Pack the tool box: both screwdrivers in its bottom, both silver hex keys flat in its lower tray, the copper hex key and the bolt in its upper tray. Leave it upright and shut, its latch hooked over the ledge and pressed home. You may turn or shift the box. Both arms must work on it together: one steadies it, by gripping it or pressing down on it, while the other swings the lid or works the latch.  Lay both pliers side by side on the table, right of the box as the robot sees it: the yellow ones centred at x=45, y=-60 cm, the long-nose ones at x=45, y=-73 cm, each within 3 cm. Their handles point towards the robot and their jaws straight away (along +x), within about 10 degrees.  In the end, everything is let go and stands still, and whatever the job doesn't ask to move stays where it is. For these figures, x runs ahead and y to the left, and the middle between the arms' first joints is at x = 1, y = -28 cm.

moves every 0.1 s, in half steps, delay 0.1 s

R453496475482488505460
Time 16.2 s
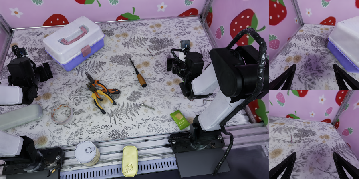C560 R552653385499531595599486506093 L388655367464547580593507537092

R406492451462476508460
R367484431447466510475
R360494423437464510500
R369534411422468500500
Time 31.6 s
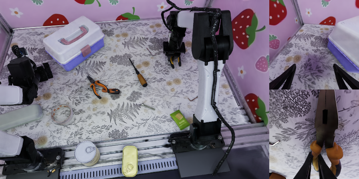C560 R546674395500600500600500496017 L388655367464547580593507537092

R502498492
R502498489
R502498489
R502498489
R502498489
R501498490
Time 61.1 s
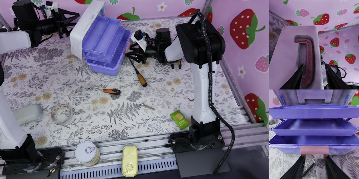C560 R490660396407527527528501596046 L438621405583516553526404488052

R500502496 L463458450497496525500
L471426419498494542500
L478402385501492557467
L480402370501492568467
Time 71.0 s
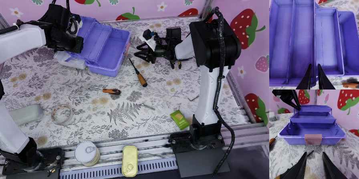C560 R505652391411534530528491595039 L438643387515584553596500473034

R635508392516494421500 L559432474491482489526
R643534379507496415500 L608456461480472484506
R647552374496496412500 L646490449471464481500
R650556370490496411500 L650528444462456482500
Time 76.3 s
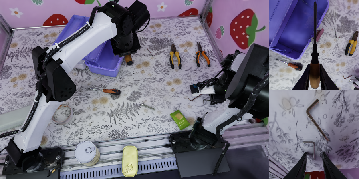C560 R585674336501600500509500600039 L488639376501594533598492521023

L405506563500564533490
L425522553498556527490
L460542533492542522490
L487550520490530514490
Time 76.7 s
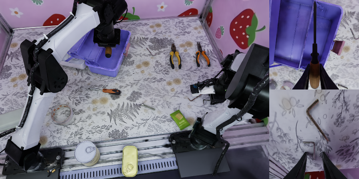C560 R585674336501600500509500600039 L469643386492595530599510494023

L503560515488518510490
L504566507485512510490
L502568503485508507490
L499568498485506507490
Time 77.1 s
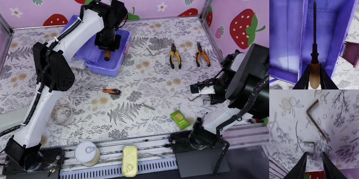C560 R585674336501600500509500600039 L470654389488596524598515487023

L499562498486506504490
L499560503489504502490
L499548503493504500490
L499536503
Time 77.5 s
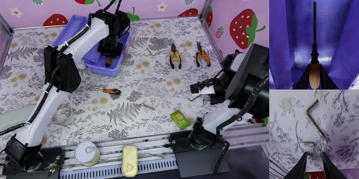C560 R585674336501600500509500600039 L469664388485597518597518485023

L502520503
L504504507501502494490
L506488510505502492490
L506488506503502493490
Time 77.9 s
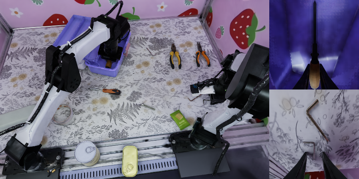C560 R585674336501600500509500600039 L469669388484597517597519485023

L504488502501502494490
L503484501
L502484499
L502484499
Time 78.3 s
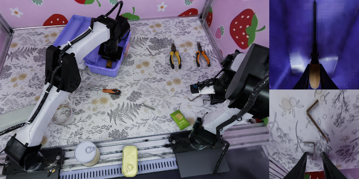C560 R585674336501600500509500600039 L469670389485597517597518485023

L502484499
L502486499
L502486499
L500486500
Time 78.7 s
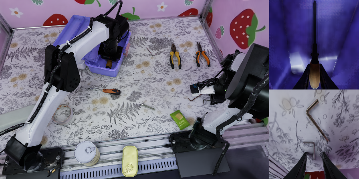C560 R585674336501600500509500600039 L469669389487598516597516484023

L501490502
L501496502
hold
L502498503
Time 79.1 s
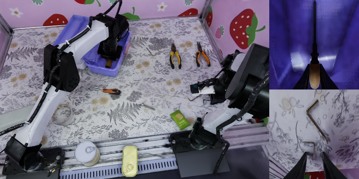C560 R585674336501600500509500600039 L469668388487598516597516484023

L503498505
L500500504
L500500504
L498506501
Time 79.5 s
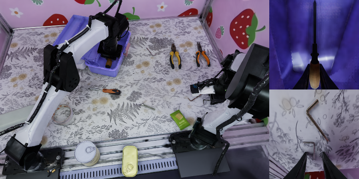C560 R585674336501600500509500600039 L469667389487598517597516484023

L498506501
L498508501
L498508501
R501508502 L498506501501500502514
R501516502 L498506501501500502510
R500516500 L497508499501500502509
R499512498 L498506497
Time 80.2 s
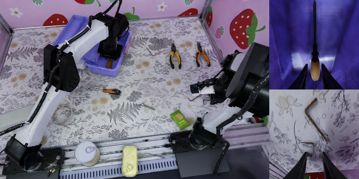C560 R585675337501600500509500600039 L469668389486597518597517484033

R498508494500500500462 L501470494503500498500
R497508492498500501462 L506430498508500495500
R495508492498500501482 L505400497513500491500
R494508490 L506388494515500490500
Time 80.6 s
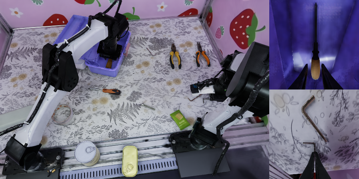C560 R586675337502600501509499600004 L469663389487597520597516484033

R494508490 L505380490518500488500
R495508489 L506384484521500489500
R495484489 L503408465512520490523
R494460490 L507426455506542491523
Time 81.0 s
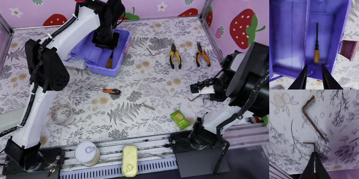C560 R586675337502600501509499600004 L468644387493595530598512485043

R487424499501496502497 L506458444497566495513
R484390513504490500497 L512480438490582495500
R451388553515466497497 L512508433486594497500
R409404577518442498497 L513522432485600495500
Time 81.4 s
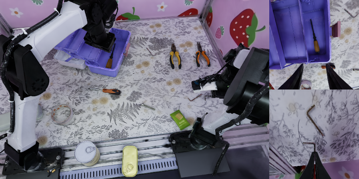C560 R584663340503600505504495600004 L467638376502596526588511453055

R379428590519430500497 L514530429487602491500
R376434596523430499497 L513530432491602487500
R379434604527440502497 L513534435494604483500
R378438610528446503497 L515536435497604481500
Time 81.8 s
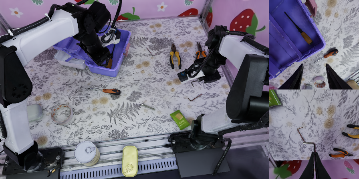C560 R563654354499599514465487593004 L464643363512598514557505418055

R373442613530456507497 L517548434499604477500
R368444613533462510497 L516558433500604474500
R363444612534470512497 L519570438500598474500
R358442613533476514497 L522578445502592473500
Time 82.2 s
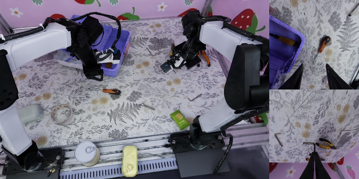C560 R542648369491597523444476579004 L463653352522598502513499401055

R354440613532484517497 L529578464503566475500
R350440611532488520497 L533574481502544477500
R348440607530492521497 L537560498503524482500
R346440604529494522497 L533560500500514486500
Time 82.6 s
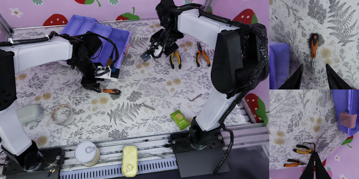C560 R519644384482593532437465569004 L464663348528596498487502401055

R350442599527496523497 L527562494495508489500
R357444592527498523497 L524564489492506491500
R366448584524500523497 L523550488490504492500
R370448579523502521497 L521536484490504492500
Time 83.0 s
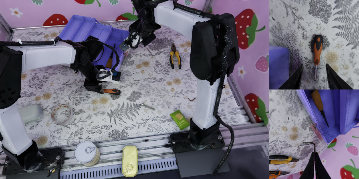C560 R497641396474589538437454562004 L465669349529596500486504401055

R372448578523502521497 L518526484490504492500
R374448574522502519497 L516524480488504493500
R377450572522504519497 L513522480488504493500
R380450568519504519497 L514524477487504494500
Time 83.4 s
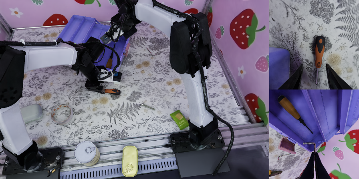C560 R476638407465583544439445557004 L466669350530595501485505401055

R399470558517504515497 L510522479488504496500
R417488549513504513497 L507514486491502497500
R451518534510506508497 L505506492
R472532530509506506497
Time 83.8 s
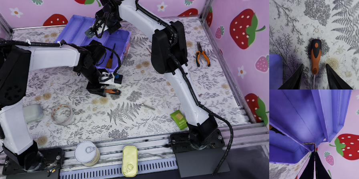C560 R462640414461579547442439554004 L467672347531595495484500401055

R481534526509506506497
R478530533513506509497
R477520534514504510497
R478512533515504509497
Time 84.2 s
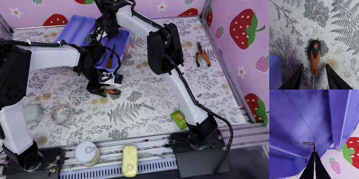C560 R461651415463581545441442556004 L468672347532594495484500401055

R481494529515504509497
R485484524513504509497
R487484520512504507497
R489484519510504505497
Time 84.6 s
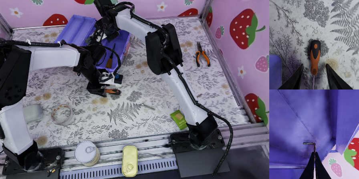C560 R460652416461580547442440555004 L468672347532594495484500401055

R489486519510504505497
R490486518509504506497
R491484515508504505497
R492486510507502503497
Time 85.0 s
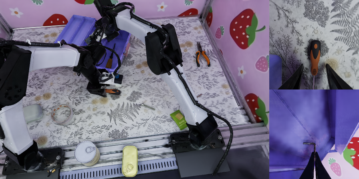C560 R459652418461578549444438554004 L468672347532594495484500401055

R493486507505502504497
R493488504
R495488503
R497490502
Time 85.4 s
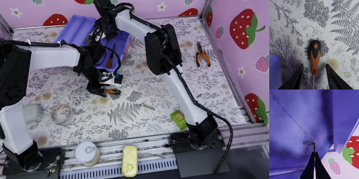C560 R459652418461577550445437554004 L468672347532594495484500401055

R498490501
R498492501
R498492501
R498492501
R500492500
R499496498
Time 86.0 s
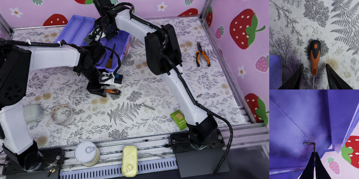C560 R459651419460577551445436554004 L468672347532594495484500401055

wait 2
R501498497500500500514
R501498497500500500511
R501498497500500500509
hold
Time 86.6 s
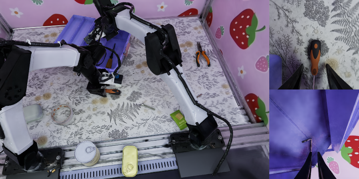C560 R459651419460576551445436554015 L468672347532595495484500401055

hold
hold
hold
R502496499
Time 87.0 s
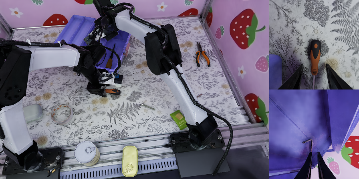C560 R459652418461577550445436554015 L468672347532595495484500401055

R506462494 L500500500500500500460
R510430489 L500500500500500500460
R520394483498502501524 L500500500500500500462
R527360480499504503524 L500500500500500500483
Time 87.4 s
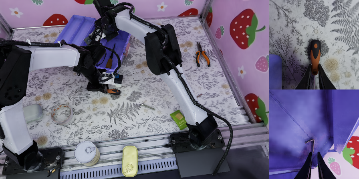C560 R459649418462578549444438555025 L468672347532595495484500401017

R581380481484528508513 L500500500500500500484
R634422483467550512500 L500500500500500500484
R670476483449570514500
R683512496442582514500
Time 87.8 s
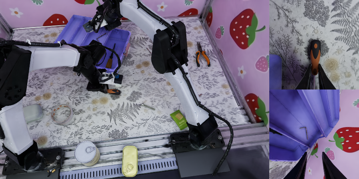C560 R472632416465580549459439568038 L468672347532595495484500401017

R665538494440586515500 L500470500
R643550479440586515500 L500440500
R624552470443586515500 L502398518503486501490
R611542466448588515500 L509358544507472500490
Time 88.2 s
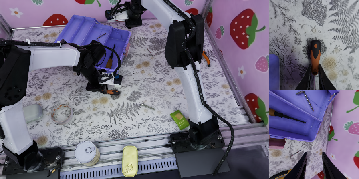C560 R497639418480590540499459591038 L467670346530595492485496401016

R598540468452592514500 L516334580513444499490
R594550468453594511500 L515330600513422501490
R585564469453598509500 L509356606510406501490
R576582470451598505500 L507384607504398500490
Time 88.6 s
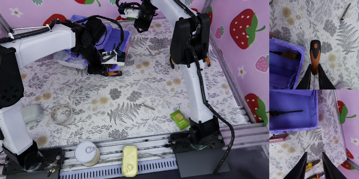C560 R510643415488595530543478588038 L471645362531595510513507401016

R565602472452600503500 L503428608501394497490
R558616472452600500500 L500450612500390496490
R548618471453582494500 L499462617506390491490
R539612475457564492500 L502462625513390487490
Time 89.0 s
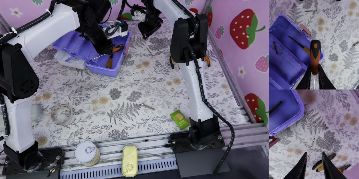C560 R517656413495599515578494562038 L474636379523594525558507419016

R527596480466540491500 L501484620515396483490
R524584475472524490500 L502504618517400482490
R523570473477514491500 L496530583510428489490
R520560480484508494500 L494540556504452495490
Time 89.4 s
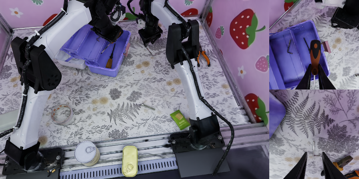C560 R518667413499600506587498549038 L477640396514591538587506452016

R519552481487504494500 L490544533500472500490
R520544483487502494500 L492538529503482501490
R517528486490502495500 L495540529503488501490
R517520489492502495500 L499548532503490501490
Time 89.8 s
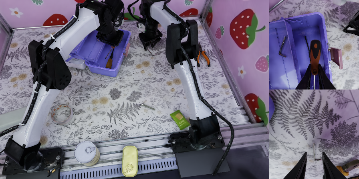C560 R519671412499600504588499548038 L476651397508594533591506460016

R517520489490500495500 L500556533501492502490
R517520486490500495500 L501554535503494501490
R517518486490500495500 L502532532506494498490
R515518486491500497500 L500512529511494498490
